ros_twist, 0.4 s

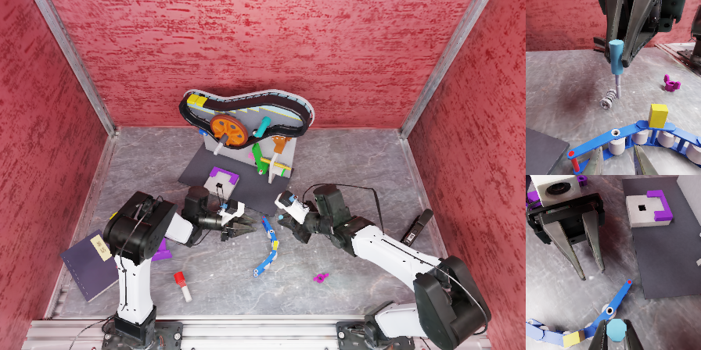R 286 -66 130, 37 70 -61, 89 -46 2, 12. L 294 24 77, -5 -99 -16, -100 5 2, 26. Camera -132 21 962, 57 -3 -82, -1 -100 3

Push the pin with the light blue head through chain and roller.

right_twist: {linear: {x: 0.000, y: 0.006, z: -0.037}, angular: {x: 0.02, y: 0.01, z: 0.02}}
right_gripper: {position: 0.000}
left_twist: {linear: {x: 0.000, y: 0.000, z: 0.000}, angular: {x: 0.00, y: 0.00, z: 0.00}}
left_gripper: {position: 0.025}
